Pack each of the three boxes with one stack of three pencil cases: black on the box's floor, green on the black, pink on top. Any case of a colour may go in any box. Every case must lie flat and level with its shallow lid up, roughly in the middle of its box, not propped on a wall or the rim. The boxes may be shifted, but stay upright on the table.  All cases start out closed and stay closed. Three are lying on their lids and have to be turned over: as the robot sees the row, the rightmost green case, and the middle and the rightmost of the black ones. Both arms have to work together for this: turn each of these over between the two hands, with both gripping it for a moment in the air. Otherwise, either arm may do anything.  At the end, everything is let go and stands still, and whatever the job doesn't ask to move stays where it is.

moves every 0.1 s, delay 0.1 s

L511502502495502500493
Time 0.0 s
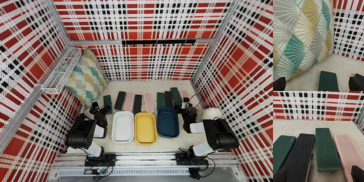C551 R588695378499527596600497502088 L420684370467494594594490532088

L522504505490504500493
L542506509481507499500
L554508514474508499500
L564517515465509499500
L566531512456509501500
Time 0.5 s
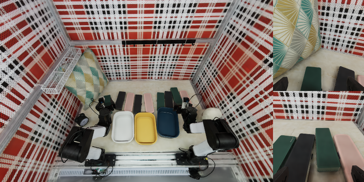C551 R588695378499527596600497502088 L439679375481508598598492520081

L566542508451509502500
L565545503449509503500
L564548500449510504500
L565546496449511504500
L566542494450512503500
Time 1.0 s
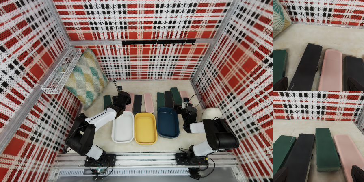C551 R588695378499527596600497502088 L470684385497555583600499504081

L567538492451513503500
L558541487454512503500
L549545483456511503500
L526547477466507503500
L510544476476504503500
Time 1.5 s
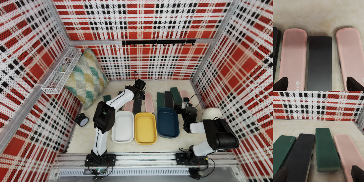C551 R588695378499527596600497502088 L496695392509587549599497489081

L497530475485502504500
L497515484492500502500
L498510489495500502500
L498509490495500502500
L499507491496500502500
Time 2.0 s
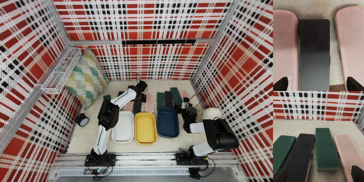C551 R588695378499527596600497502088 L496701388508591541599497488081

L499507492496500502500
L498506493496500502500
L498506495497500502500
L498505497
L499503499
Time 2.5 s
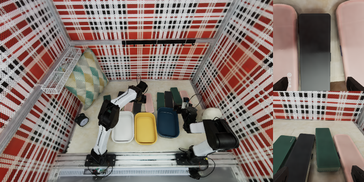C551 R588695378499527596600497502088 L496702386507592538599498488081

hold
hold
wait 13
R493498502498498504500 L500508500
R487495504496495509500 L500517499
R474489508492491517500 L499527498
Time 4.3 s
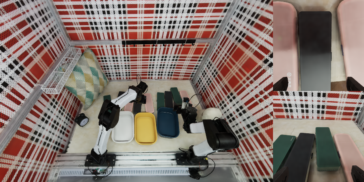C551 R588696378498530595600499502088 L496703386507592538599498487081

R462481512490487524500 L498533496
R452480513486484529500 L499530499
R447486510481482533500 L501527501
R445492507477481535500 L501521502
R443492505476480536500 L501518502
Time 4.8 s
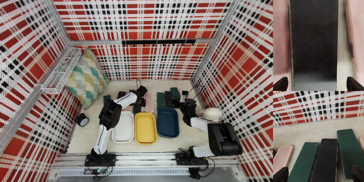C551 R574685385472535589593532517088 L495714384506593536599499487081

R443492505476479536500 L500515501
R442493504475479537500 L499513500
R442491503476479537500 L498510499
R441486503477479537500 L498507498
R441481505478479537500 L498505498
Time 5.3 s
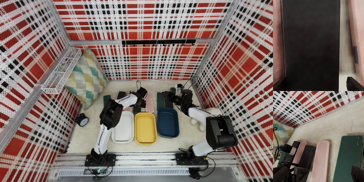C551 R554681391438535570566572522088 L496717385507592538599498487081

R443478506479479537500 L497505498
R444475506480479537500 L497506497
R444471506481479537500 L497506497
R448468506484480535500 L497505497
R452466505487481533500 L498502499
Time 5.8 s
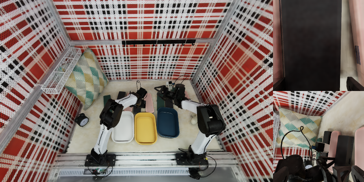C551 R533676396412515545520598507088 L495718384506593537599498487081

R463468503490485526500 L499501500500499500471
R472471501494487521500 L500500501500499500471
R483475499498491514500 L500500500500499499485
R490481498501494509500 L500500500500500500485
R493487498501496505500 L501481502500500500485
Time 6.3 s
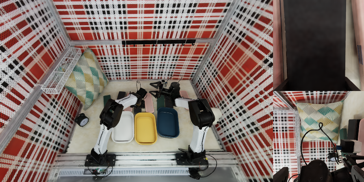C551 R525671398406500535499600498088 L495718384506593537599498488067

R494491498502497502500 L502462503
R495494499502498501500 L504448504499499489490
R495495499502498501500 L506440505500499478490
R495495500 L507441499499499467490
R497497500 L507437499500499460490
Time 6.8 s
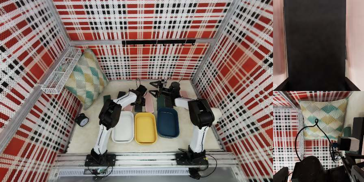C551 R524668397406497533497600500088 L496710385517592534599486490067

L513437499501499454490
L521438499502501451490
L526438498503502449490
L527435498504502449490
L528430498506502448490
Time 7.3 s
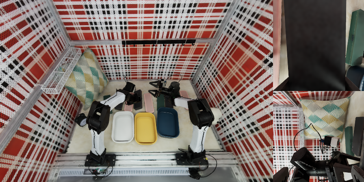C551 R524668397405497532497600500088 L497701382556576533580440500067

L527424498507502447490
L526421498508502447490
L524418497509502446490
L522417497511502449490
L519417495512502452490
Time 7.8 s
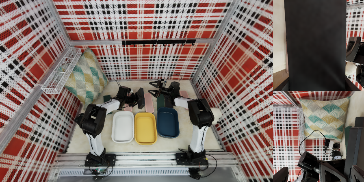C551 R524668397405497532497600500088 L506693379585537537537407509067

L514420497513502460490
L511428496514503467490
L507445496512504477490
L505462494510504486490
L504473494508504492490
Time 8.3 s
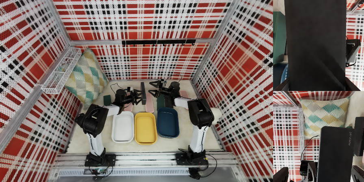C551 R524668397405497532497600500088 L510678380591504542503400504067

L503478494508504495490
L503482494507504496490
L503483494507504497490
L502486495506503498490
L501490496505502499490
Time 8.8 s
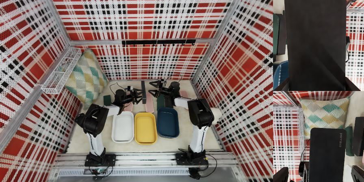C551 R524668397405497532497600500088 L511674380592499540499400501067

L501492498504501499490
L500494499
L500496500
L499497500
L500498500
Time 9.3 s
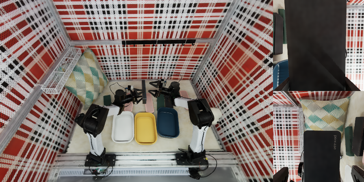C551 R524668397405497532497600500088 L512673379592497538498400498067

L500498500
L499498501
L499498501
L499498501
L499498501
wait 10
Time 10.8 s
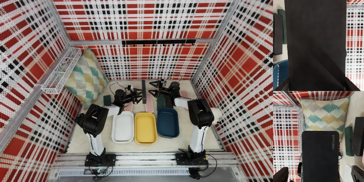C551 R523668397405497532497600500088 L511673379592497538498400497067

hold
R491501497
R482501494
R472501491499499500500
R467501489
R473501492
R480500496
R491500501499503500500
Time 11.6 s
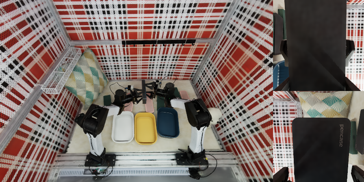C551 R512668393404497529497600499088 L511673379592497538498400498067

R497500502499503500500
R499500503
hold
hold
hold
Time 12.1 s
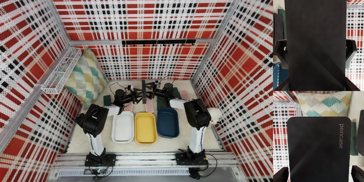C551 R512669393405498531497600499088 L512673379592497538498400497067

R498499500500500501465
R499499499500500501465
R499499499500500501481
R499499499500500500485
R499499499500500500485
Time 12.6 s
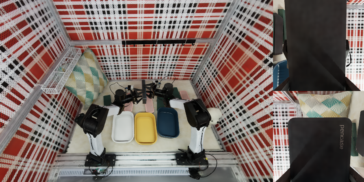C551 R512669393405498532497600499068 L511673379592497538498400498067

R499499499500500500485
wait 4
L500500500500500500521
L500500500500500500521
L500500500500500500516
R503500501
R504500502
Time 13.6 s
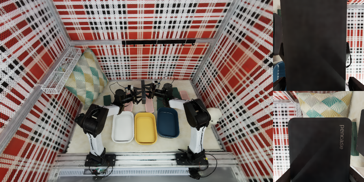C551 R510669393405498531497600499068 L511672379592497538498400497087

R504500502
R503500501
R502499501
R513499504 L489501502
R524499507 L478501506
R538501506499501492490 L466504509500501509500
R544503501499500483490 L459507510500501518500
R543506484499499473490 L459513508500503529500
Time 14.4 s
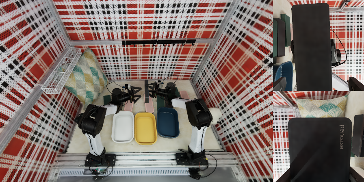C551 R521672397407505536503600494068 L502672383591501541503400495087

R539503470501498466490 L461522505499505536500
R534507458501497462490 L462539502496506540500
R531516452499498459490 L460557498492506544500
R532527449497499457490 L457567496490505546500
R534531448496500455490 L455573496489504547500
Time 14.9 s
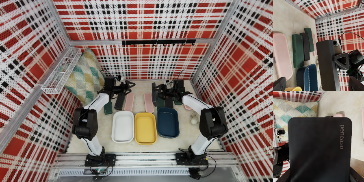C551 R536674385418543537544589493068 L485668392584533543544412483087

R533529447496500455490 L454577494488503547500
R533526446496500455490 L454576493487502547500
R536526447496501455490 L452569495489502547500
R539528447496502455490 L451563498491502546500
R541530449495503455490 L452561498492502546500
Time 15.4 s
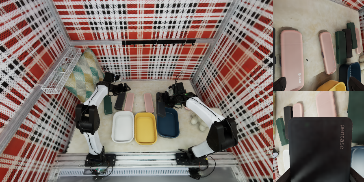C551 R546682366452580536583555490068 L468682395554572543583447484087

R542529451496503455490 L453561498493501546500
R540529459497504458490 L459560497493501543500
R537530466498504461490 L466557497493501540500
R530527479499504472490 L474554495493501529500
R523524489500504483490 L480554494493500519500
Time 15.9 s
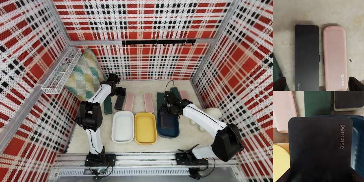C551 R556695350493595531599511489068 L456693397517589543598490482087

R516514497501504491490 L485545492492500511500
R508506500502502495490 L491535493493499506500
R504499503503502497490 L494527494493499504500
R502499502502501498490 L496525492493499503500
R502499501 L496526490492500503500
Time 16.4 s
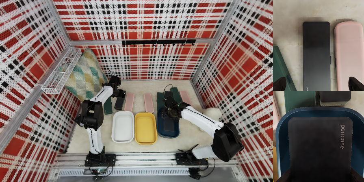C551 R559698350500595531599505486068 L453697398511589544598497482087

R502500500 L496526490492500503500
R502500499 L496524490492500503500
L497517492494499502500
L498508494496500501500
L499501496
